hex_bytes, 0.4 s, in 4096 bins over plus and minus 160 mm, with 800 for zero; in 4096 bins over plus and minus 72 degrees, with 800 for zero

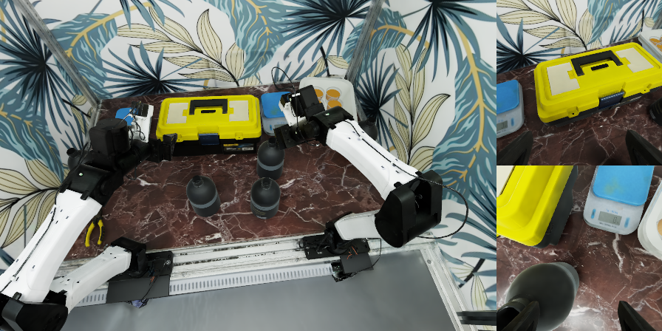R 112 664 503, -24 84 48, 92 4 39, 72. L -259 573 446, 25 47 85, 96 0 -28, 86. Camera 852, -2 86 51, 100 2 0

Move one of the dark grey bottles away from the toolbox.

7E75AB7808988477583608008008008008008000AE
